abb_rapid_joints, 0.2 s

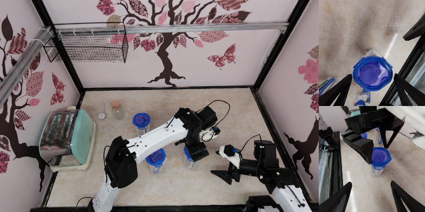R joints 2 37 26 -40 -52 -43, 169 -166 160, 37 80 -47, 91 -42 -1, 83. L joints -58 121 117 -74 3 11, 233 -84 159, 8 -20 -98, -94 -35 0, 91. Camera -125 51 882, 64 1 -77, -1 -100 -2
T_ROB_R: MoveAbsJ [1.8,36.7,25.8,-39.6,-52.4,-43.3], vmax, fine, tool0;
T_ROB_R: g_MoveTo 83.2;
T_ROB_L: MoveAbsJ [-57.6,120.7,116.6,-73.8,3.0,11.1], vmax, fine, tool0;
T_ROB_L: g_MoveTo 90.6;

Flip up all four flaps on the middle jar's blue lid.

T_ROB_R: MoveAbsJ [0.3,38.9,22.1,-29.9,-57.0,-40.9], vmax, fine, tool0;
T_ROB_R: g_MoveTo 82.3;
T_ROB_L: MoveAbsJ [-57.7,122.5,119.8,-80.4,2.8,11.4], vmax, fine, tool0;
T_ROB_L: g_MoveTo 92.0;
